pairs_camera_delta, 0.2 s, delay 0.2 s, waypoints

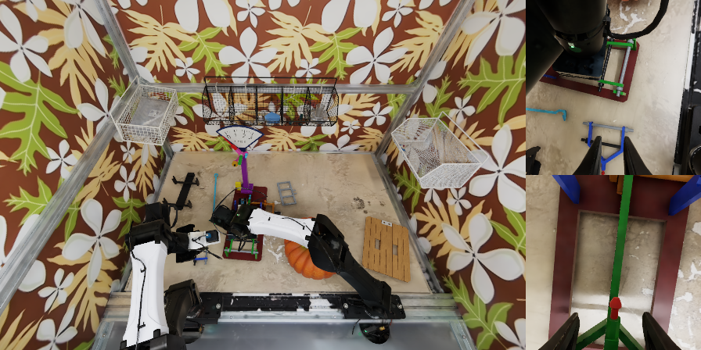R -75 224 874, -2 31 95, 100 -2 3, 57. L -192 228 718, 48 31 82, 16 89 -42, 20. Camera 881, 0 -63 -78

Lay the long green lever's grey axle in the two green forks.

R: position x=+45 y=-48 z=+1 rotation rx=-0.9 ry=-1.7 rz=-8.0 | L: position x=-1 y=+0 z=+1 rotation rx=+0.1 ry=+0.2 rz=-0.6 grip=+1
